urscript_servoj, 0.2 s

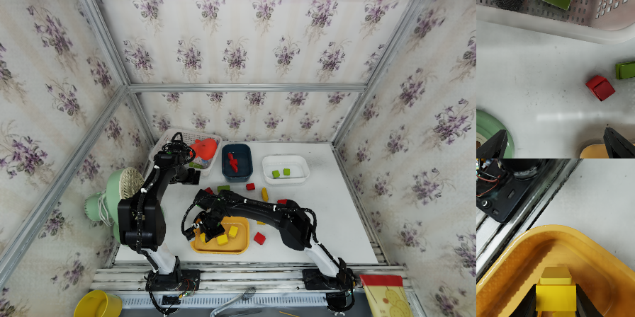R joints 63 135 115 -57 -26 -58, 147 189 67, -30 39 -87, 81 59 -1, 31. L joints -3 99 83 -60 1 1, 369 287 141, 26 -1 -97, -5 -100 0, 89. Camera -123 64 889, 64 -1 -77, -1 -100 1
servoj([1.1054, 2.3603, 2.0075, -0.9905, -0.4496, -1.0076]) # right
rq_move(167) # right
servoj([-0.0574, 1.7225, 1.4476, -1.0438, 0.0139, 0.0137]) # left
rq_move(0) # left

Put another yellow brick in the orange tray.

servoj([1.1053, 2.3577, 1.9565, -0.9293, -0.4507, -0.9970]) # right
rq_move(255) # right
